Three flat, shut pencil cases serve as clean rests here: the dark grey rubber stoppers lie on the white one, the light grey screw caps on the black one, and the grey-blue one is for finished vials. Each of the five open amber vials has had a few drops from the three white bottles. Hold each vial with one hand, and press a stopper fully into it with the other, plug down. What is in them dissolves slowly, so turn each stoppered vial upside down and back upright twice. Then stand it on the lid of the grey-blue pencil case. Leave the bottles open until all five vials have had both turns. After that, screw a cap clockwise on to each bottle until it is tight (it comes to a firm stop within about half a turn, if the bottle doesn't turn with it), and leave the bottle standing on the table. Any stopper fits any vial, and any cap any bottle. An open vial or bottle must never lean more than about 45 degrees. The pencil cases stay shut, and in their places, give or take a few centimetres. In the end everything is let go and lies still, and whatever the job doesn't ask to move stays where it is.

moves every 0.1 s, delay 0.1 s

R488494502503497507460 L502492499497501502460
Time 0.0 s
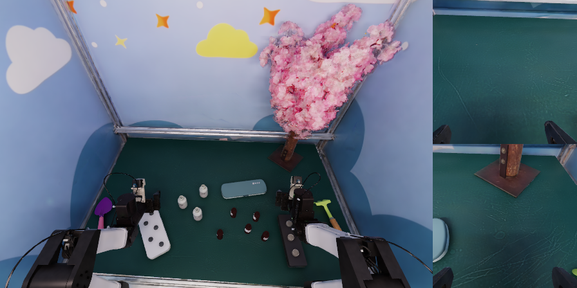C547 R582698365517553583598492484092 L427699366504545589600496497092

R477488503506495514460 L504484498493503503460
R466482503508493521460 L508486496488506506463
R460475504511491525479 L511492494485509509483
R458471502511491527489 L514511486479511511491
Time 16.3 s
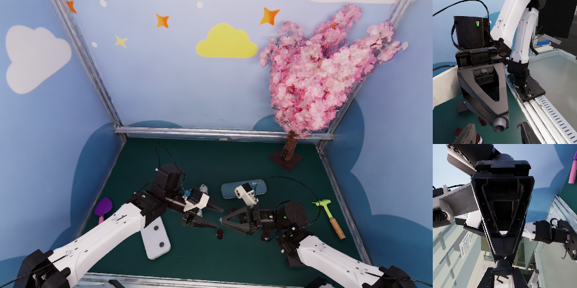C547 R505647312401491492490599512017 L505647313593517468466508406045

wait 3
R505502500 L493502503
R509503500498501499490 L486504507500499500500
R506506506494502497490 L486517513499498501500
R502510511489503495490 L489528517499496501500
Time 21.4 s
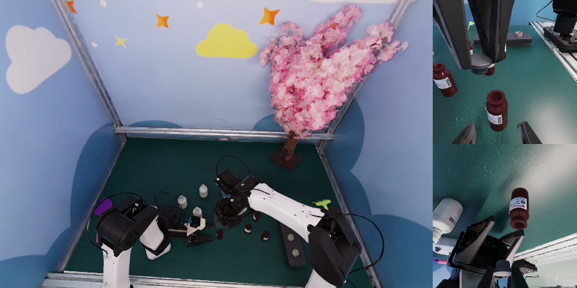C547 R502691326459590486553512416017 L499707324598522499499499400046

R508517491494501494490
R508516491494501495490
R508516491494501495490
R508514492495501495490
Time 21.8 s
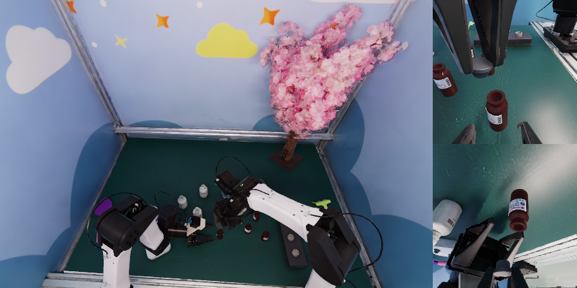C547 R502693325460590485553510416017 L499707324598522499499499400046

R505508495497501497490
R504503497
R503500498
R502500498
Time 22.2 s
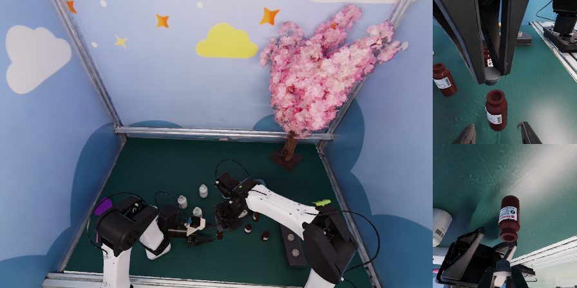C547 R503695324462591483553506415017 L499707324598522499499499400046

R502499499
hold
hold
hold
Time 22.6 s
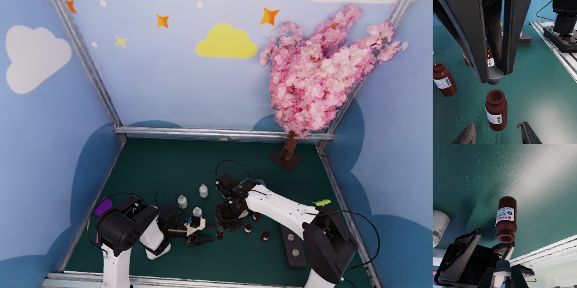C547 R504696323463591482553505415017 L499707324598522499499499400046

hold
R500501500499500500490 L505504501
R500503500 L510507502
R500505500499500499490 L513508503
R500506501 L513503506
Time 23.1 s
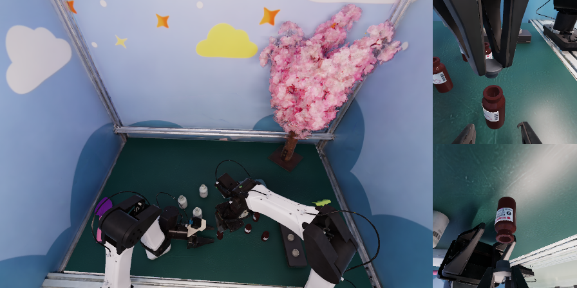C547 R504696323463591482553505415017 L499710323597523498499496400046

R500507501498500498490 L512498508504499498500
R500508501 L512497507504499498500
R500509501498500498490 L512497506504499499500
R499507501 L512497506503499499500
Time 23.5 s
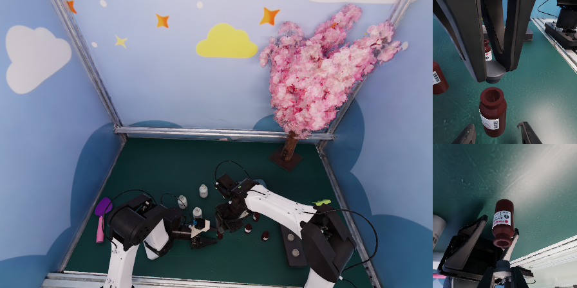C547 R504697323464591481553503415017 L502711323597523498499496400046

R499506502499500499490 L512497506503499499500
R499506502 L509497506503499498500
R499506502 L507497505503500498500
R499504502 L504496505503500498500
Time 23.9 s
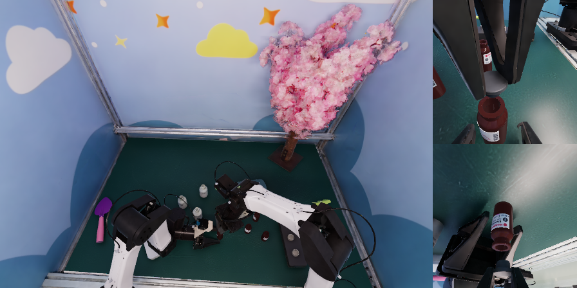C547 R504698323465592480553502415017 L505712323597524498499497400046

R499503502 L504494505503500498500
R499503502 L504494504503500498500
R499503502 L504494504503500499500
R498501502 L503495503
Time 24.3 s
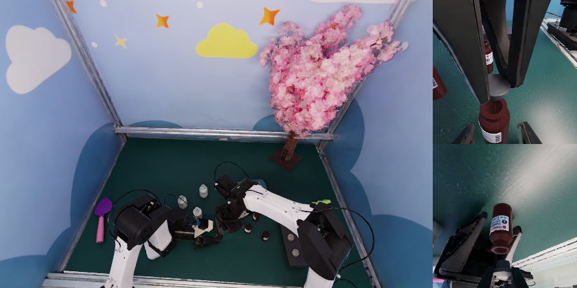C547 R504699323466592479553501415017 L505712324597523499499497400046

R498500502 L502497502
R498499502 L501498501
R498498502 L501498501
R498498502 L501498500
R498498502
R499498502
R499498502
R499499501
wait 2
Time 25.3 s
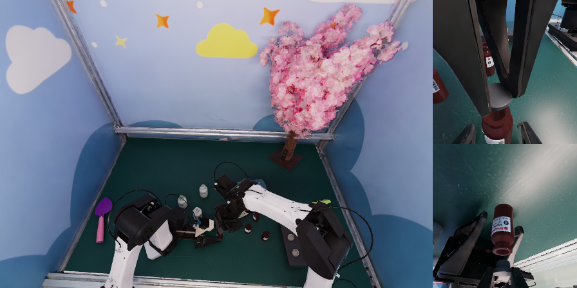C547 R504699323465592480553501415017 L506712324597523499499498400046

hold
hold
hold
hold
R500501501 L500500500500500499460
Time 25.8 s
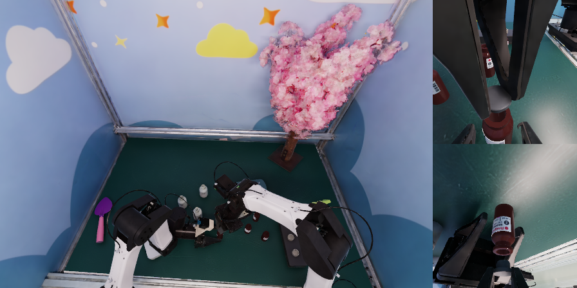C547 R504699323465592480553501415018 L506711324597523499499499400046

R500501501499500500490 L500500500500500500460
L500500500500500500475
R500502500 L500500500500500500476
R500503499 L500500500500500500476
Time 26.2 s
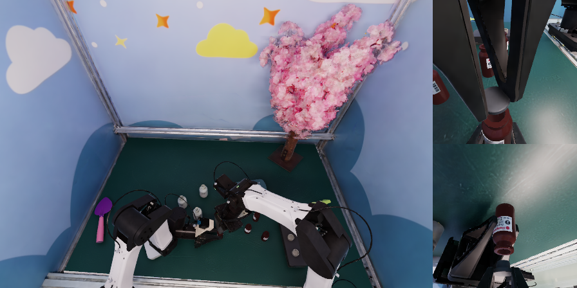C547 R504699324465592480553501415018 L506711324597523499499499400025

R501503499 L500500500500500500476
R501504499499500498490
R501505499
R501506499498500498490
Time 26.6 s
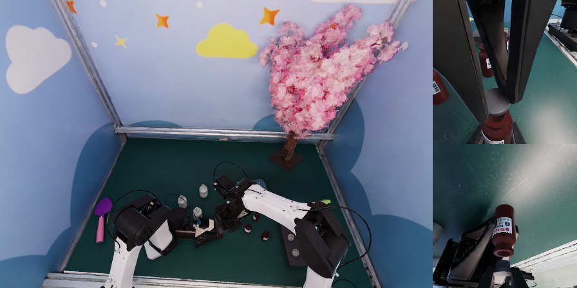C547 R504700323466592479553501415018 L506711324597523499499499400025

R501506499
R501504499
R501502499
hold
